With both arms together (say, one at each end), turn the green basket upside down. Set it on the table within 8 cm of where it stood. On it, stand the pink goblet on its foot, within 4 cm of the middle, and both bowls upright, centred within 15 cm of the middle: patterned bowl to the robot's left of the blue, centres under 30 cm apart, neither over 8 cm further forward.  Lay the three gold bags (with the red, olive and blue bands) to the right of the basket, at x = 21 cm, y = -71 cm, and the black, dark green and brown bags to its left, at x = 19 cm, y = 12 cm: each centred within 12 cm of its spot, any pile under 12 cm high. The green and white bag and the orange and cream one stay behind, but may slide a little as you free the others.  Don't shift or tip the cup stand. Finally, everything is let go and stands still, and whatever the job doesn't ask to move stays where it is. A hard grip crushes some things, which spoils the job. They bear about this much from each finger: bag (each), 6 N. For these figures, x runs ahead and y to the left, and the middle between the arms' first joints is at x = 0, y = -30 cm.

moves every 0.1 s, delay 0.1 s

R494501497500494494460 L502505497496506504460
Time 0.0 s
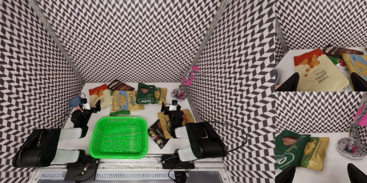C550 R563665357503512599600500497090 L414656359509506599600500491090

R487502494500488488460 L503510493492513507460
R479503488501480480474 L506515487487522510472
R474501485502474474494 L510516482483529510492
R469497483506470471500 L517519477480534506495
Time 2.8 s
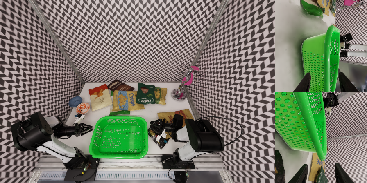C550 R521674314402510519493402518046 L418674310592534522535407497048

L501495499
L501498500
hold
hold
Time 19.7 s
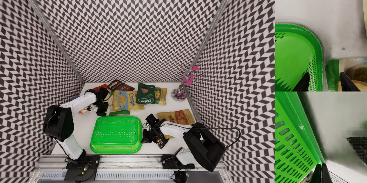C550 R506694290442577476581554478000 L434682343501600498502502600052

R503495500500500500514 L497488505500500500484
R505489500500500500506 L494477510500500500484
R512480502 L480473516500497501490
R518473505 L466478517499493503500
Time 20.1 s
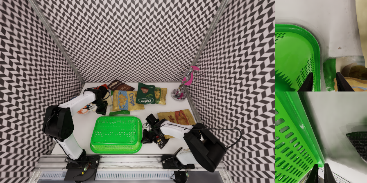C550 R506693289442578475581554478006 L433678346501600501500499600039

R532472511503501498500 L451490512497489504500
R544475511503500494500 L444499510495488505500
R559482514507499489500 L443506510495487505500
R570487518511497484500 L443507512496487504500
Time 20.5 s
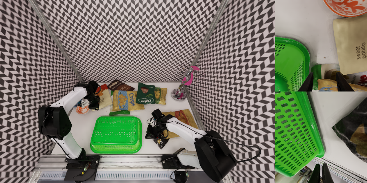C550 R515684296441579482581554477003 L417672352498600504484496599039

R578493519514494480500 L443508512498487504500
R580495519516491478500 L443507513500488503500
R581497519517488477500 L443507514502488503500
R581497520517487477500 L443507517504488502500
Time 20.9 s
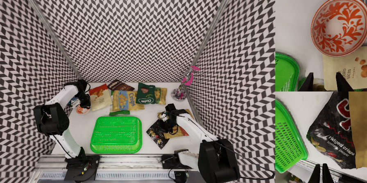C550 R538681306455589497588543482003 L397672356494600503465495594039

R581496522517486477500 L442508520506488502500
R581495523517485477500 L442508521508488502500
R580494524517484476500 L442508521509489502500
R580495526517483476500 L442508522511490501500
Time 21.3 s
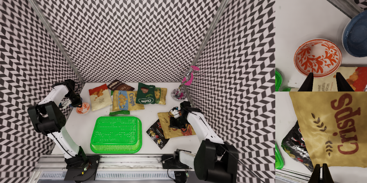C550 R563679313475596511596526493003 L378673360491599509449488585039

R555497519512485482500 L462507519508495501500
R532498513507489488500 L482507516505499500500
R512499507503492494500 L499507513502503499500
R507499504501495497500 L505507513501505498500
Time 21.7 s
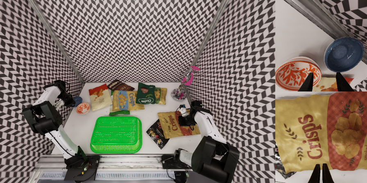C550 R578679317488597520599511505003 L364673362487598515440480578039

R505499503501497498500 L506508512501505498500
R504499503 L506508511500504498500
R503500502 L505508508500504498500
R503500501 L503504505
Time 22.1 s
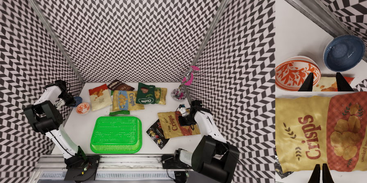C550 R579679318489597520599510509003 L365674364489598515442481579039

R502500501 L501501502
hold
hold
hold
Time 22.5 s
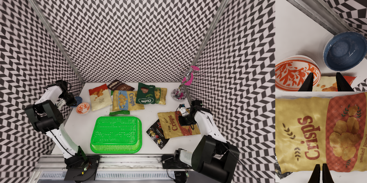C550 R579679318489597520599509510003 L365675365490598516443481580039

hold
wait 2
R499510504500500500516
R498519507500499500516
R497524509500499500509
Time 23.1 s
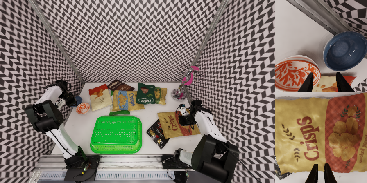C550 R580679319490597521599509510014 L365675365490598516443481580039

R496525506
R495522503
R496519501
R495517499
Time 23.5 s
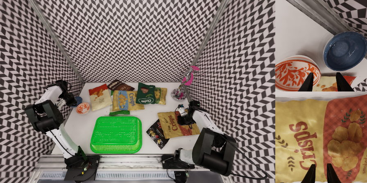C550 R580685322490597521599508510018 L365675365490598516443481580039

R495516498
R494515498
R494515497
R494515496
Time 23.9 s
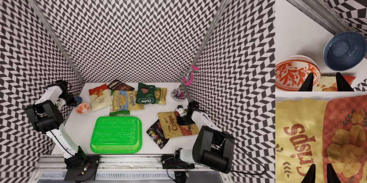C550 R580689323490597522599508510018 L365675365490598516443481580039

R494513495
R495510495
R495507495
R494506494
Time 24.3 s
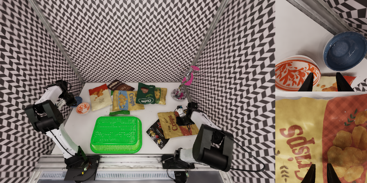C550 R580690323490597522599508510018 L365675365490598516443481580039

R494506493
R494507493
R495505494
R497503497
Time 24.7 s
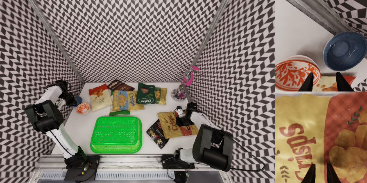C550 R580691322490597521599508510018 L365675365490598516443481580039

hold
hold
hold
R500502499
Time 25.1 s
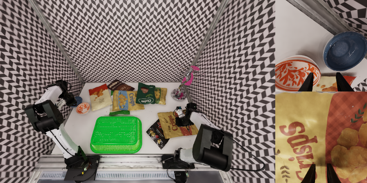C550 R579692322490597520599509510018 L365675365490598516443481580039

R500503499
R500503500
R500503500
R500504501
R500504500
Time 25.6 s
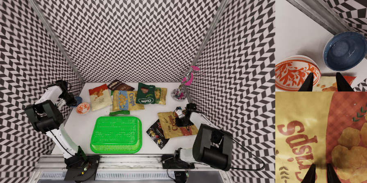C550 R579693321489597520599509510018 L365675365490598516443481580039

R500504501
R500504501
R500504501
R500504501
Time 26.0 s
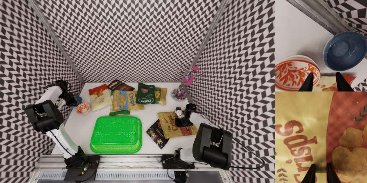C550 R579694321489597520599509510018 L365675365490598516443481580039

R500500500
hold
hold
hold
R500500500500500500489
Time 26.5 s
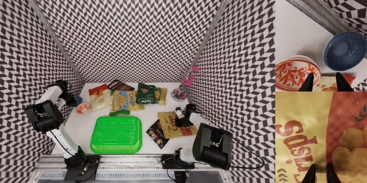C550 R579694321490597520599509510018 L365675365490598516443481580039

R500499500500500500489
R499499500500500501495
hold
hold
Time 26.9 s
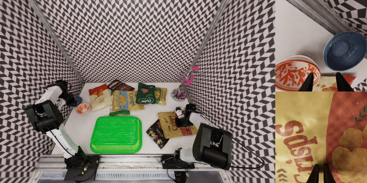C550 R579694322490597520599508510007 L365675365490598516443481580038

hold
R499492500
R499484500
R500474500
R500465501
R501455501
R501451499
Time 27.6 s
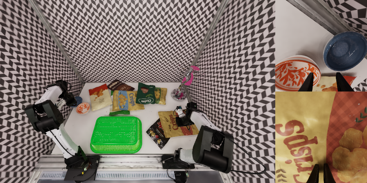C550 R579688322490597520599508510007 L365675365490598516443481580038

R500464497
R499479495
R499492494
R500494498
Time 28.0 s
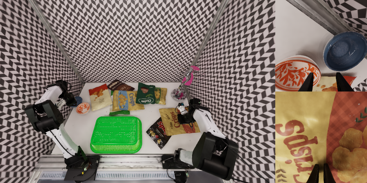C550 R579679321490597520599508510007 L365675365490598516443481580038

R501493501
R502493503
R502493504
R501494504
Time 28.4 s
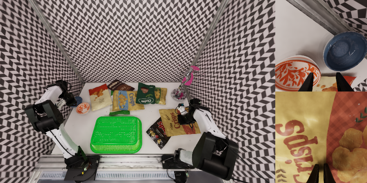C550 R579679320489598519599509509007 L365675364490598516443481580038

R500496503
R500498502
hold
hold
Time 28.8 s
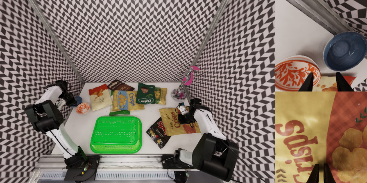C550 R579678321490597520599509510007 L365675364490598516443481580038

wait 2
R500500500499507500500
R500500500499515499500
R501499500498524499500
R502499499497531498500
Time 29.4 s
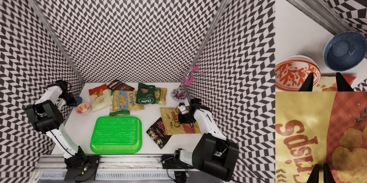C550 R579677321490597521600509503006 L365675364490598516443481580038

R502500499497535498500
R503500498497538497500
R505500498497539497500
R505501497497540497500
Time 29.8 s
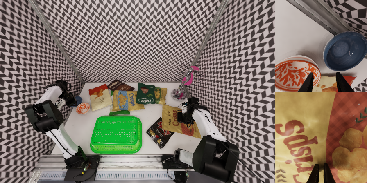C550 R578677321496598520596509473006 L365675364490598516443481580038

R506501497497540497500
R508501496497541496500
R511501496497541496500
R514501496497541496500
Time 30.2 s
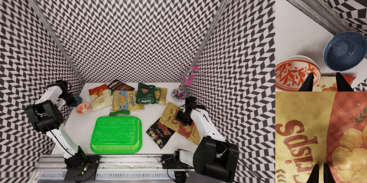C550 R578676321504598518580508441006 L365675364490598516443481580038

R518502495496540495500
R522504495495540495500
R527505493495539495500
R530505492496540495500
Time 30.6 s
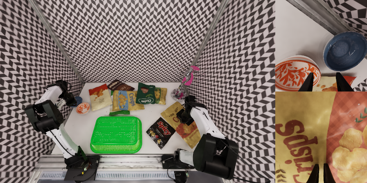C550 R582676322511598514554506416006 L365675364490598516443481580038

R534505490496540494500
R535506489496539494500
R538516484496534494500
R539525480496529494500
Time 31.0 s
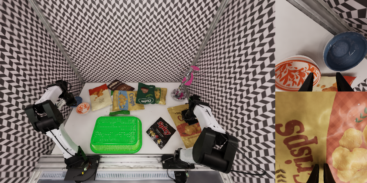C550 R591677320516598507520504402006 L365675364490598516443481580038

R530533483496519494500
R518540487496511495500
R509541493497505495500
R508539496498503495500
